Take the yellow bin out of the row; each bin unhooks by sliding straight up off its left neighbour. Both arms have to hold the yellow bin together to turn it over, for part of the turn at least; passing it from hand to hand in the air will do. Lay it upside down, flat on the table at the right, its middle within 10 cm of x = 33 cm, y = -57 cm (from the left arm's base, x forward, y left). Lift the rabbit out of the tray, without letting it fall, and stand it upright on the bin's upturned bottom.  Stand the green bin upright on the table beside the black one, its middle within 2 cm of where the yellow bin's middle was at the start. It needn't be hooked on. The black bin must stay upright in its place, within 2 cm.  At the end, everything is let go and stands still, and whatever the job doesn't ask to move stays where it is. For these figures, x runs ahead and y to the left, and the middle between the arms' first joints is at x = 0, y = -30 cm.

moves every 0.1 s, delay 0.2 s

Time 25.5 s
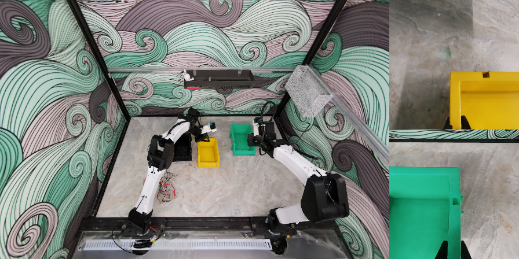C550 R580678388498569573600500502011 L523702398568573498505492400009

R498500494 L497440501508499495492
R499503497 L497439502508499494492
R500504498 L497436502509499494492
R500502499 L497436503509499493492
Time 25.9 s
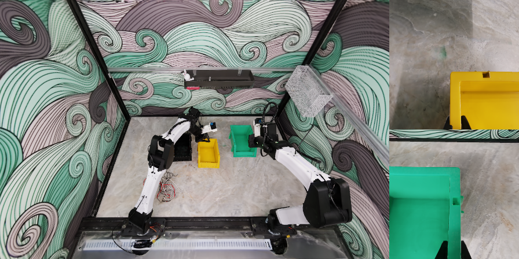C550 R579677385496569572600502505011 L524701397567574496505490401009

L497434504510499493492
L498433505510499493492
L498435505510499493492
L498438505510499493492
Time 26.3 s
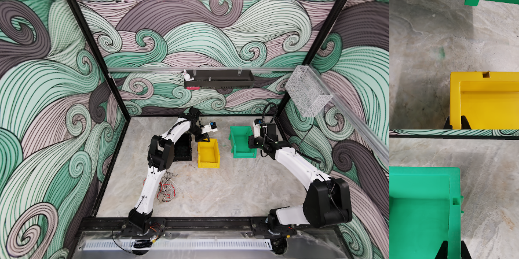C550 R579678385495570572600502505011 L524699396567574496505490401009

L497442504509499493492
L496443504508499493492
L496443504508499493492
L496443504509499493492
L497447503508499494492
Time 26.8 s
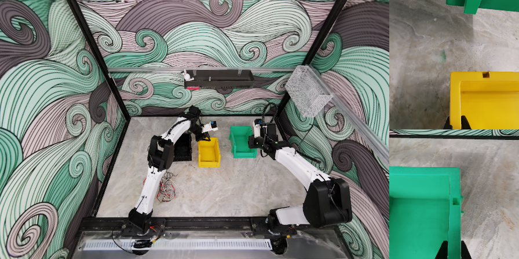C550 R579678385495570572600502505011 L524697396567574497505491400009

L499456501507500494492
L499471501504500496492
L499489500
L498502501
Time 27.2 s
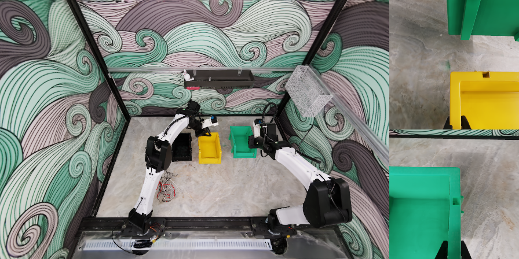C550 R579678385495570572600502505011 L524684397570571502504499400009

L498507501
L499507501
L500507501
L500507501
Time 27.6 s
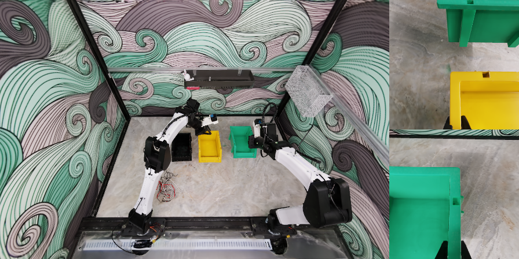C550 R579678385495570572600502505011 L524682397571570503504499400009

L501507500
L501507500
L500507501
L500506501
L500506500
L502502501499499499492
L503498501499499498492
L506486500499497494492
L509475498499495490492
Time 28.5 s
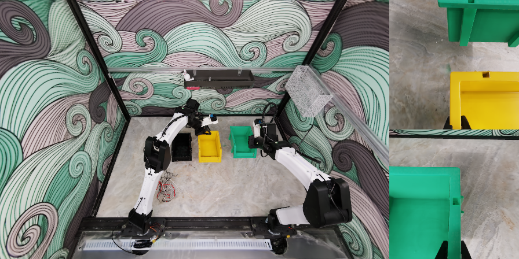C550 R579678385495570572600502505011 L524682397572570503505499400009

L508467494497493487492
L506451491497491484492
L499443490496488481492
L492445490494487480492
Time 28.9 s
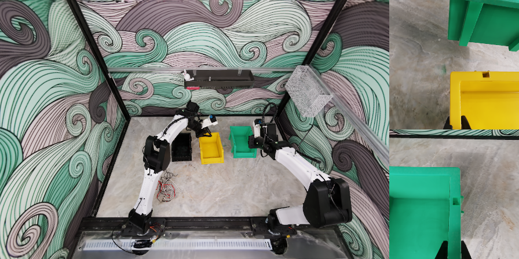C550 R579678385495570572600502505011 L525685395575567500510489401009

L485456491491485481492
L482466494489485482492
R500500502500501500490 L482471493488484482492
R499501503501502500490 L483470493489485482492
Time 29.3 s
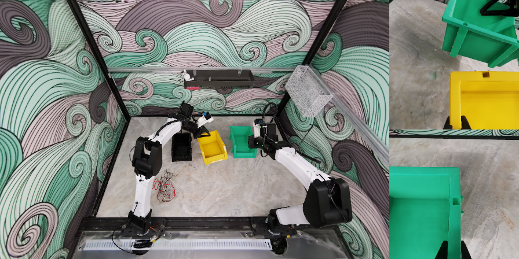C550 R579678385495570572600502505011 L521677390583555504522474406009

R492504506501503500490 L483467492490485482492
R485509508501504501490 L483464494491485481492
R472516510500503501490 L483465494491485482492
R464521510499503501490 L483467495491486483492
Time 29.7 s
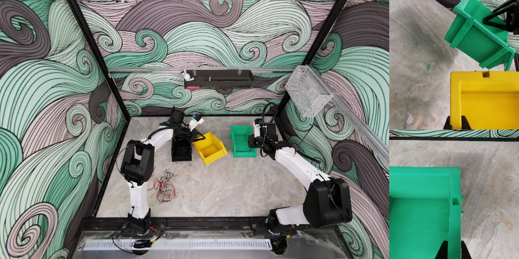C550 R579678385497569573600501504011 L514678386588546509533452419009

R472518509500503501490 L489468498495489486492
R472515510500504501490 L488470497496490486492
R471513511501505501490 L487471496495489486492
R473512511501504501490 L487474496497490488492
